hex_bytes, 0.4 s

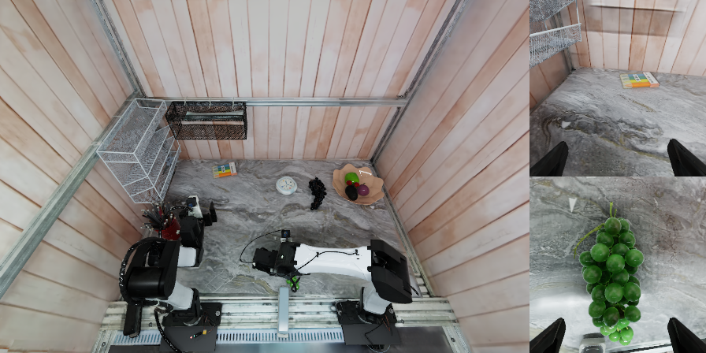R 89 825 265, 16 92 36, 98 -17 -1, 94. L -279 790 495, -10 20 97, 99 -4 11, 94. Camera 909, 0 77 64, 100 1 0

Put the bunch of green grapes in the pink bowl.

7DB7E995B8318197B5001800800800800800800000
